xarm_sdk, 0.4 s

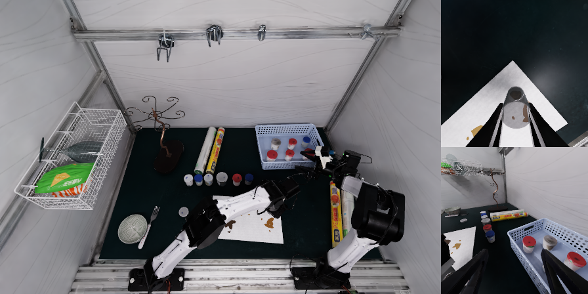R 419 -287 169, 49 86 -9, 87 -50 -1, 82. L 255 -158 51, 21 -22 -95, -73 -69 0, 38. Camera -83 62 905, 62 0 -78, -1 -100 -1
right.set_servo_cartesian([419.1, -287.5, 168.8, -176.6, -84.6, 56.9])
right.set_gripper_position(744)
left.set_servo_cartesian([254.7, -158.5, 51.3, -179.8, -17.4, -46.8])
left.set_gripper_position(347)

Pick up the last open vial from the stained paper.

right.set_servo_cartesian([416.1, -275.0, 168.6, -179.3, -85.5, 60.8])
right.set_gripper_position(756)
left.set_servo_cartesian([254.5, -158.3, 91.8, -180.2, -18.3, -46.7])
left.set_gripper_position(246)
